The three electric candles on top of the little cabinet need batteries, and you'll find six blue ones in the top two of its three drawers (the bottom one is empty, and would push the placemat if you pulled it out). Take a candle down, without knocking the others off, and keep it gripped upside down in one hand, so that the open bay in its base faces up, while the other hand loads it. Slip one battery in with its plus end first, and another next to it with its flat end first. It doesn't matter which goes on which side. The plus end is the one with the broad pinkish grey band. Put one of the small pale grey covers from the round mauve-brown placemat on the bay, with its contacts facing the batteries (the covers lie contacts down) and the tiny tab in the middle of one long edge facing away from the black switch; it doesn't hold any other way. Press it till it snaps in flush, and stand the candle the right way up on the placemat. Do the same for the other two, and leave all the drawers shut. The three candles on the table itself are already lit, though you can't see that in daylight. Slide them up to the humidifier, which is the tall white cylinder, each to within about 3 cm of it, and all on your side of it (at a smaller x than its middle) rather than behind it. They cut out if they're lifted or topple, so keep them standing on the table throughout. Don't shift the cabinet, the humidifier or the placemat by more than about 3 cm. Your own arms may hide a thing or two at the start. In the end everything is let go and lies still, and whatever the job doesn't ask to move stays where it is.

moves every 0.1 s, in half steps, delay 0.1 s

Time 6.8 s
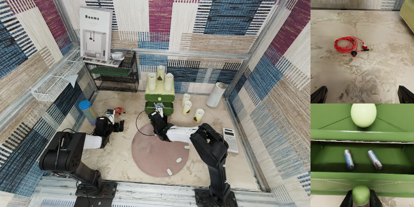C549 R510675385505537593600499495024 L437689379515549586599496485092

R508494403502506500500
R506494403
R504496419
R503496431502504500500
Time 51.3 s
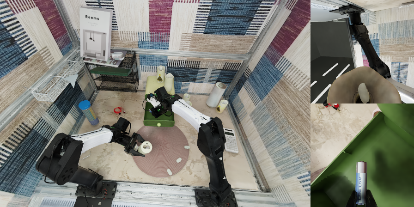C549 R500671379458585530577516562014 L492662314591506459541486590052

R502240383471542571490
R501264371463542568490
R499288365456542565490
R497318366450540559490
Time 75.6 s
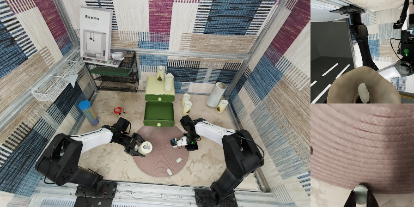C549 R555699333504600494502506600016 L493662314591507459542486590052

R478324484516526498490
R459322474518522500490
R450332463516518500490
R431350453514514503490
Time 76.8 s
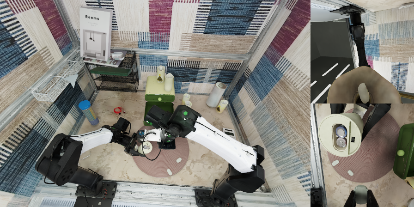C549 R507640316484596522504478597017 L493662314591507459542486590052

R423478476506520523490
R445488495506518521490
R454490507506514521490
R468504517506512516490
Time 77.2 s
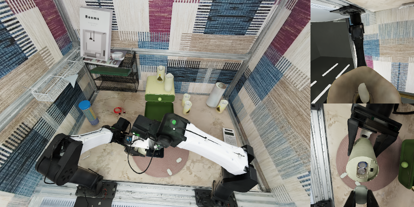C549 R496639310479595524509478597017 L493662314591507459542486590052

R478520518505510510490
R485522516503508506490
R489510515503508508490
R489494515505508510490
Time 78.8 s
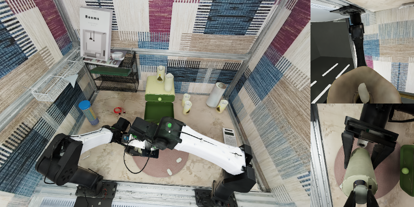C549 R492642312475593527515476596017 L493662314591507459542486590052

R510502497
R510502497
R508502495
R508502495
R508502495
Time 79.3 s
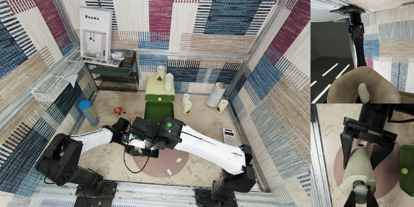C549 R492642313475593527515476596017 L493662314591507459542486590052

R504502496
hold
hold
hold
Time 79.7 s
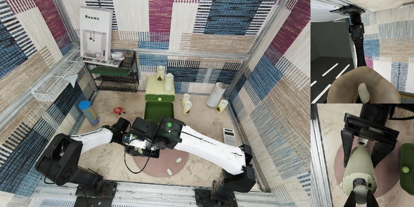C549 R493643312477594527515476596017 L493662314591507459542486590052

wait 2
R498502498
R496508498500502502490
R496508500
R496506500
R494502503
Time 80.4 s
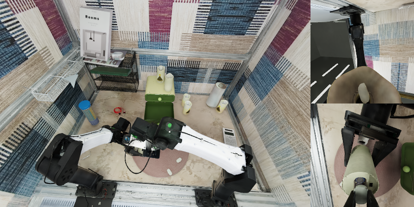C549 R493643312477594526514477596017 L493662314591507459541486590052

R494502503
R494502505
R494502503
R494502503
R496502502
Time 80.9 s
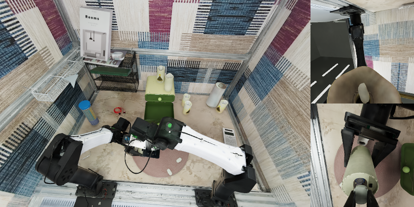C549 R493643312476593527515476596017 L493662314591507459541486590052

R498504502
hold
hold
hold
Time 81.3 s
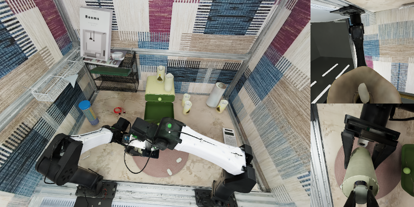C549 R492644312476593526515477596017 L493662314591507459541486590052

hold
R502504502
R502506502500500496490
R502506502
R502504500
R502504500500500496514
R502504500500500496509
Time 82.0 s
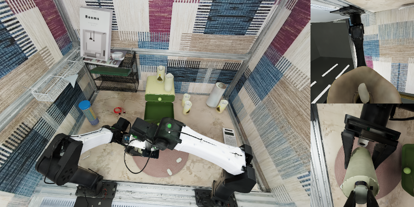C549 R492644312476593526516477596017 L493662314591507459541486590052

R502504502500500498507
hold
R500504498
R500504498
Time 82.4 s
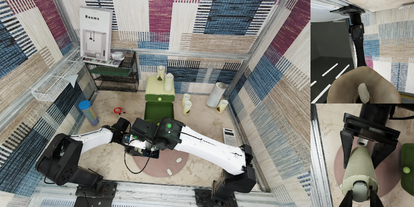C549 R493644312476593527516476596025 L493662314591507459542486590052

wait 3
R502494496
R503486494500498504500
R503482494
R501476494503498508500
R502476496503498508500
R502478496503500508500
R502478496503500508500
R502478496503498508500
R502478496503498508500
R502478496503500508500
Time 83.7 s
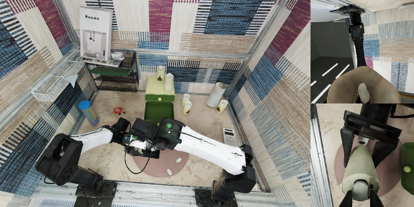C549 R493644312477594527515477596025 L493662314591507459542486590052

R502480496501500506500
R500488496
R496496498
R496496498
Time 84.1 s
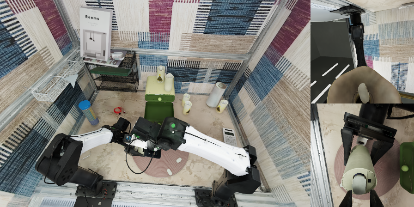C549 R494642312475593527516476596025 L493662314591507459542486590052

R496496498
R496496498
hold
R498504498
R498506498
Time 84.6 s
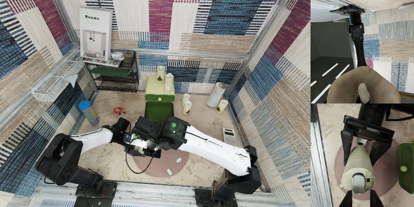C549 R494641312474592528516476596025 L493662314591507459542486590052

R498506498
R498506500
R498504500
R498504500
R498504500
R498504500500500500475
R500502500500500500475
R496508500500500498492
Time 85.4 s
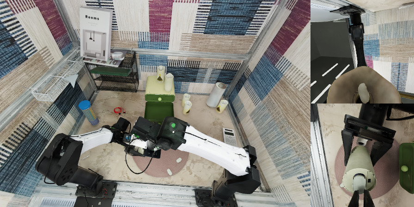C549 R493641312474593528516476596009 L493662314591507459542486590052

R490514501
R488524503497500494500
R489532507497500492500
R489534511497502492500
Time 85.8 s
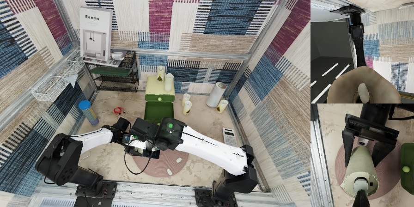C549 R493643312476593527516477596000 L493662314591507459542486590052

R489532511497502492500
R489532513497502492500
R491530513497502492500
R491524511 L500494498
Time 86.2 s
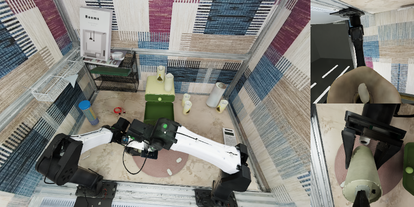C549 R492646312480595526515477596000 L493663314591508460541485590052

R491524511 L500494498
R491522511 L500494498
R491524511 L500494498
R491522509 L500494498
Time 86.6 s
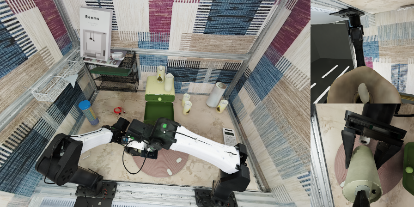C549 R492646312480595526515477596000 L492663314591509460541485590052

R491522507 L500494498
R494510503500500502500 L502494498
R496496500501500506500 L502494498
R502482496503498510500 L500494498
R505466493503498514500 L500494496
R505464491506498516500 L500494496
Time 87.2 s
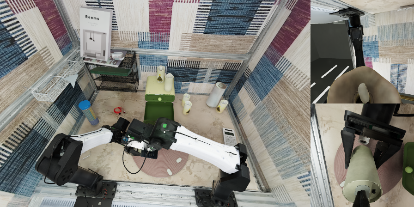C549 R492646312480594526515477596000 L493663314591508460541486590052

R507464491505498514500 L500496498
R509470491503498512500
R509474493503498508500 L500506500
R507478493503498508500 L500508502
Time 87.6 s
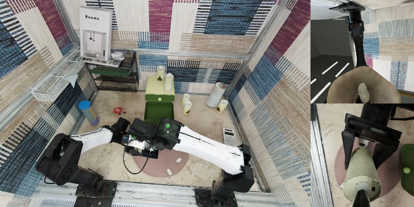C549 R492644312477594527516477596000 L492661314591504459542487590052

R507478493503498508500 L500508502
R508478495503498508500 L500508502504498504490
R508478495503498508500 L500508502504498504490
R508482495503500506500 L500510502
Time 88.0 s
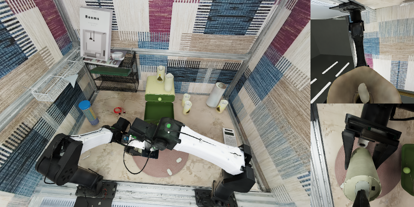C549 R492643312476593527516477596000 L492661314591504459542487590052

R506488495 L500512502
L500512502
R500504500 L500512500499500506490
R498506502 L500512500499500506490
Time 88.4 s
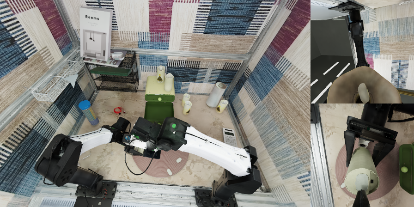C549 R493640311473592528516476596000 L493661314591504459541485590052

R498504502 L500510500
R498504502 L502506504
R498504502 L502502504
R498504502 L502498504
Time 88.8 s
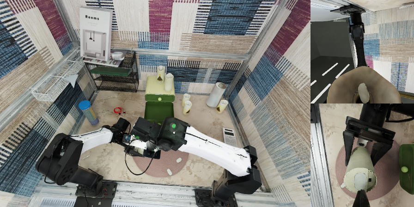C549 R493640311473592528516476596000 L492662313591506459542487590052

R498504500 L502498504
R498504500
R498504500
R498504500
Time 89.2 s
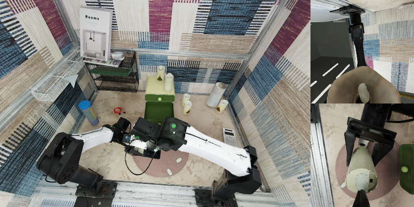C549 R493640311473592527516476596000 L493662314591507459542486590052

R498504500
hold
hold
hold
hold
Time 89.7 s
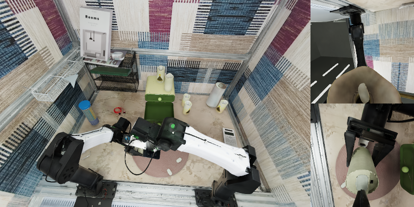C549 R493641311474593527516476596000 L493662314591507459542486590052

hold
R508488495 L500506502514500501490
R517476488498500496500 L502512504528500503490
R519462488496504502500 L507512511553502503490
R521448490495508509500 L512510519573502503490
R554452501493520515540 L519504528595506501490
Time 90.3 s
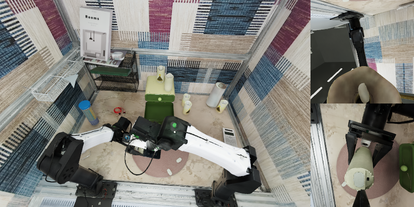C549 R493638310473592527517477596000 L494664315590513459543474587052

R585456510490530517540 L526498536608510497490
R633454519490544523532 L535496545620514496490
R662448528491556527508 L539496552624516496490
R672454531493564529500 L544496560628516495490
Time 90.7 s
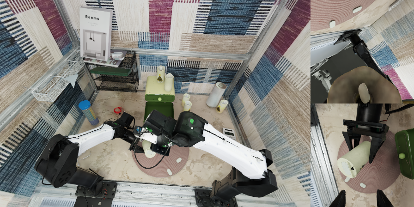C549 R505633313470591528534483592045 L498664318588531464548438562052

R666460534495568531500 L547494570630516495490
R646476536497568526500 L554492579634516493490
R626486538496566524500 L559490587636514492490
R594492535498556522500 L566490594636512492490
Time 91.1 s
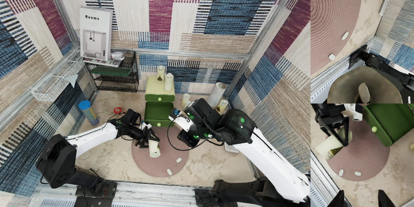C549 R533626320469586540568491572047 L505664324585547477551415513052

R572494533500546520500 L570490601636510492490
R545494526502534516500 L575484607638504492490
R528492521503524514500 L575476611642500490490
R516492515505514512500 L575466611643494488490
